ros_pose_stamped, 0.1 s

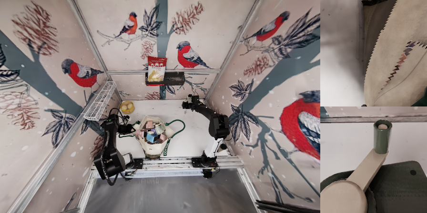R 522 -237 141, 69 17 -70, 11 -98 -14, 90. L 220 281 174, 25 -53 -81, -5 -84 54, 11. Camera -120 59 884, 65 -1 -76, -2 -100 0
right_pose: {position: {x: 0.5217, y: -0.2374, z: 0.1409}, orientation: {x: -0.922, y: -0.023, z: -0.377, w: 0.084}}
right_gripper: {position: 0.0898}
left_pose: {position: {x: 0.2197, y: 0.2806, z: 0.1736}, orientation: {x: 0.951, y: 0.012, z: 0.129, w: 0.280}}
left_gripper: {position: 0.0105}

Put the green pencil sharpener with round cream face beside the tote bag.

right_pose: {position: {x: 0.5616, y: -0.2672, z: 0.1311}, orientation: {x: -0.897, y: -0.013, z: -0.438, w: 0.052}}
right_gripper: {position: 0.0499}
left_pose: {position: {x: 0.2197, y: 0.2807, z: 0.1738}, orientation: {x: 0.951, y: 0.011, z: 0.130, w: 0.280}}
left_gripper: {position: 0.0050}
